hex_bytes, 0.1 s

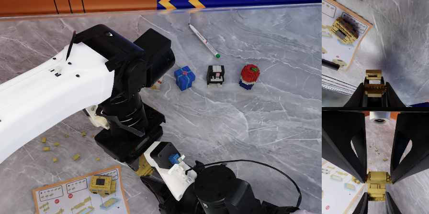R -3 616 252, -70 42 58, 63 0 77, 26. L -25 589 274, 16 97 -15, 67 0 74, 34. Camera 703, 2 84 54, 100 -2 0

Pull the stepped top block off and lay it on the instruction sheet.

800800800800800800FFF8517927F3800800800C70
